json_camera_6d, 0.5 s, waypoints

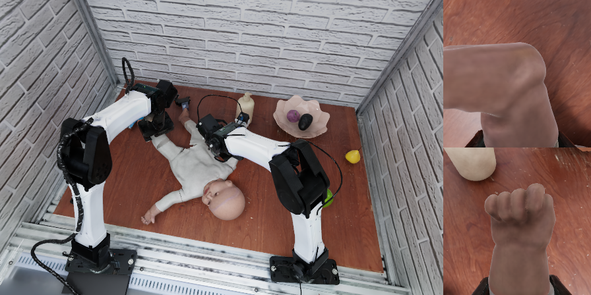R 61 -9 903, 35 -4 94, 86 41 -30, 42. L -239 -48 914, -20 37 91, 83 -43 36, 51. Camera 846, 2 -56 -83
{"right": {"position": [0.061, -0.009, 0.903], "rotation": [0.371, -0.911, -0.181, 0.860, 0.410, -0.303], "gripper": 0.042}, "left": {"position": [-0.239, -0.048, 0.914], "rotation": [-0.521, -0.825, 0.220, 0.829, -0.427, 0.362], "gripper": 0.051}}

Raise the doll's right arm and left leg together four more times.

{"right": {"position": [0.043, -0.004, 0.850], "rotation": [0.135, -0.788, -0.601, 0.836, 0.416, -0.358], "gripper": 0.035}, "left": {"position": [-0.206, -0.042, 0.869], "rotation": [-0.469, -0.880, 0.072, 0.821, -0.404, 0.404], "gripper": 0.044}}
